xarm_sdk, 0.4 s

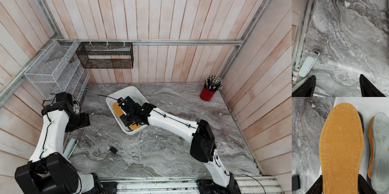R 340 162 138, 42 40 -81, 67 -75 -2, 57. L 281 404 159, 23 8 -97, 33 -94 0, 73. Camera -51 61 801, 63 -1 -77, -2 -100 0
right.set_servo_cartesian([340.5, 162.4, 138.0, -178.4, -35.8, 40.8])
right.set_gripper_position(504)
left.set_servo_cartesian([281.4, 403.9, 159.2, 179.9, -14.0, 19.6])
left.set_gripper_position(650)

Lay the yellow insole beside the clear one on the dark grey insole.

right.set_servo_cartesian([401.1, 171.8, 127.6, -179.4, -39.7, 34.8])
right.set_gripper_position(145)
left.set_servo_cartesian([281.5, 403.9, 159.2, 179.9, -14.0, 19.6])
left.set_gripper_position(652)
